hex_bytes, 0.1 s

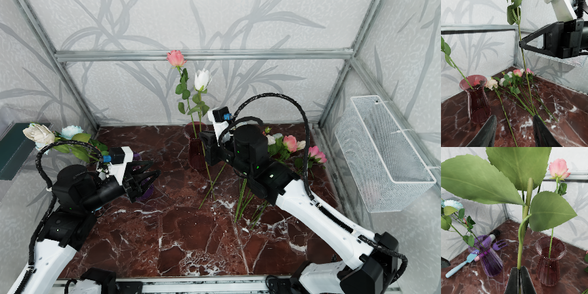R -51 499 447, -69 17 70, 72 16 67, 3. L -191 545 366, 79 10 61, 61 -8 -79, 41. Camera 882, 0 78 63, 100 0 0

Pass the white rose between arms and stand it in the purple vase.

81E7E07FE82A8287E2FFF80680A8107C97FF8068EA
